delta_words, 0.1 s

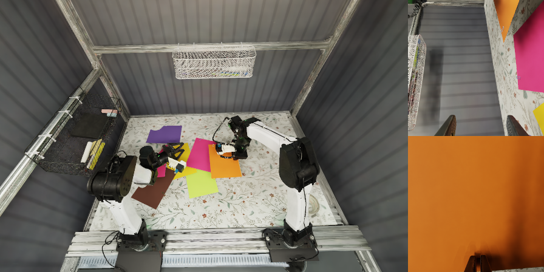R 139 743 434, -13 99 -5, 2 5 100, 6. L -138 698 473, 77 12 63, -8 99 -9, 50. Camera 821, -2 79 62, 100 3 0

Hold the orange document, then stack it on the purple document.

R right 2 up 28 near 30 tipaway 3 cw 2 tipleft 1 close 5 L right 19 down 4 near 25 cw 8 tipright 1 open 1
